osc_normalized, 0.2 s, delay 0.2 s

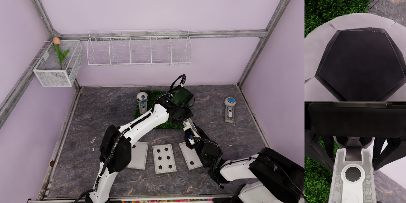R 319 -125 146, 97 26 -5, 24 -82 52, 47. L 372 -98 165, 40 -40 -83, 24 -83 51, 51. Camera -120 67 878, 64 -1 -77, -2 -100 -1

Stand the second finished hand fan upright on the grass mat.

[0.000, 0.000, 0.000, 0.000, 0.000, 0.000, -0.58, 0.000, 0.000, 0.000, 0.000, 0.000, 0.000, 0.81]
